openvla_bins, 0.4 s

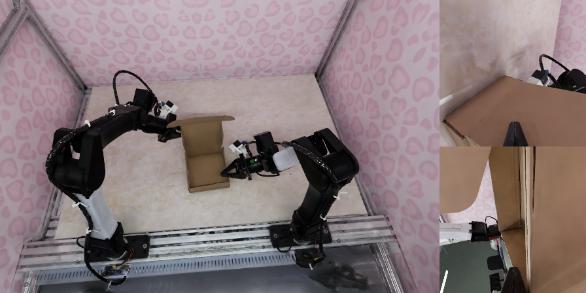R 17 99 866, -94 30 15, 29 50 82, 0. L -125 -49 881, 83 22 51, 55 -45 -71, 0. Camera 857, 0 -50 -86

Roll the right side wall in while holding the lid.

128 129 128 128 128 127 0 130 151 116 128 144 153 0
